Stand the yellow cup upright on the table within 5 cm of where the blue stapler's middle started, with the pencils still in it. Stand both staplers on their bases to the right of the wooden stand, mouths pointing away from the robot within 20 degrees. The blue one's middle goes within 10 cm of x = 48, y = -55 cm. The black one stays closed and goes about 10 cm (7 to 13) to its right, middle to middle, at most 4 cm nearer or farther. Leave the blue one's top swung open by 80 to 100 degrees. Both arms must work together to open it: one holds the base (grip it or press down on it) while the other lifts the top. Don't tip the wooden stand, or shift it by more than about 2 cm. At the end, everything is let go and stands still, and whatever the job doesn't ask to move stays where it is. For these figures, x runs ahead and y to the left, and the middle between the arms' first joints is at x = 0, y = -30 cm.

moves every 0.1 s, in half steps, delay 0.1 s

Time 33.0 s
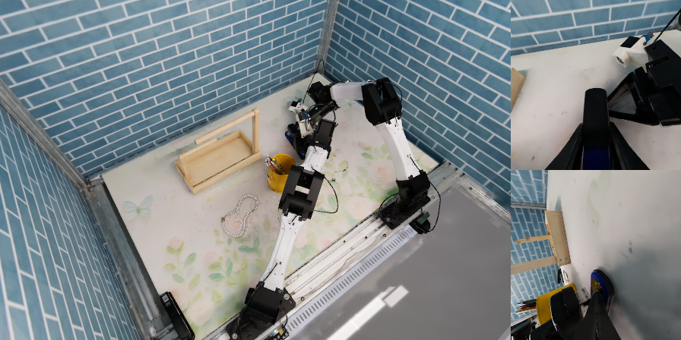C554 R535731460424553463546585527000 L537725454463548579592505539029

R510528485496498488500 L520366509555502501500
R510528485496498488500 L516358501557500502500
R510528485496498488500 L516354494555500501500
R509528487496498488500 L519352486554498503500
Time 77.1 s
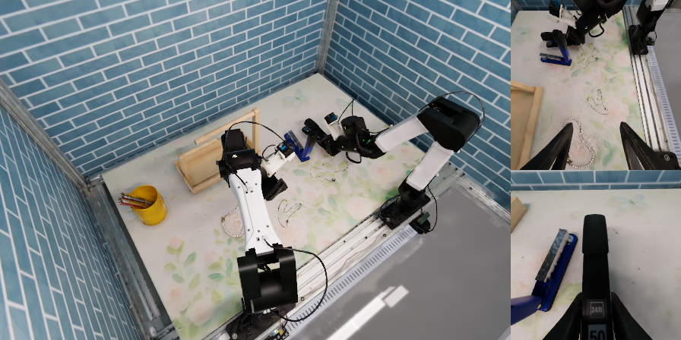C554 R563724446451559564580502560035 L514677367558573537556498417059

R507512551518532510490
R510506543517528507490
R508498539516526508490
R506490538519524511490
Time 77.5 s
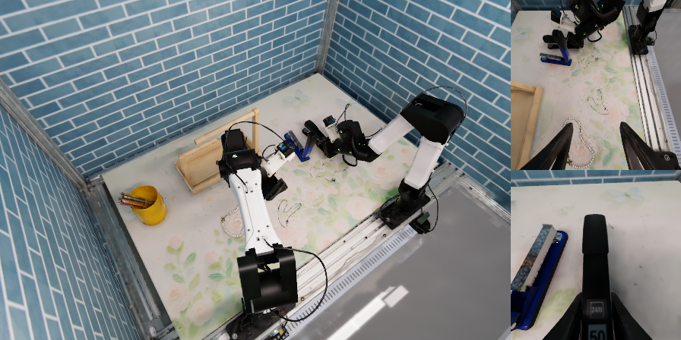C554 R563730448455559567584501555035 L514677367558573537556498417059

R507494536518522510490
R509498533517520507490
R511496529515520506490
R514500526514520505490
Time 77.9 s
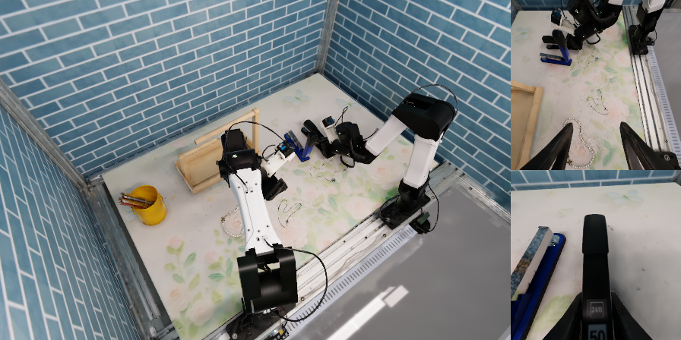C554 R562731449455556569584502554035 L514677367558573537556498417059

R515504524512520503490
R517508521511520502490
R518506520509518501490
R519506518507518500490
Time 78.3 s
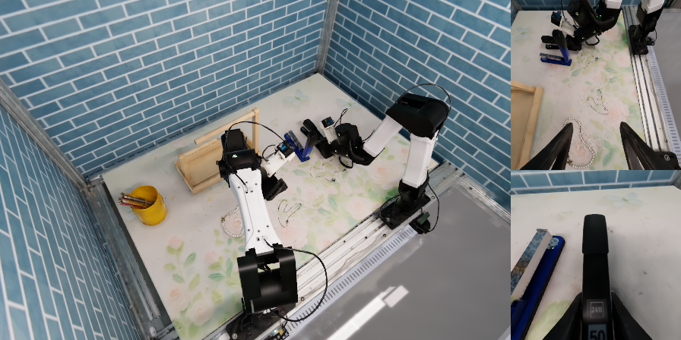C554 R561732451454554571585502553035 L514677367558573537556498417059

R520504516507518500490
R520504516506518499490
R522504515506518499490
R522504515506518499490
